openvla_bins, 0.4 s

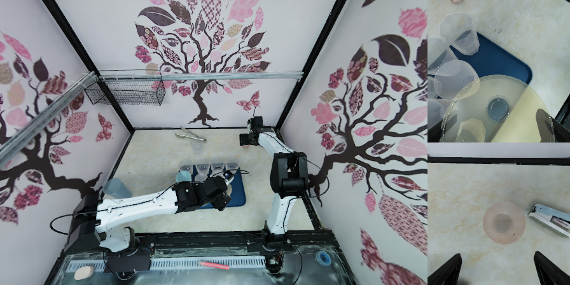R 217 -12 889, -3 9 100, 100 -4 3, 87. L 36 219 644, 49 16 86, 65 59 -47, 82. Camera 800, 0 -64 -77

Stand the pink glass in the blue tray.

130 126 133 128 128 128 246 127 133 137 128 129 128 167
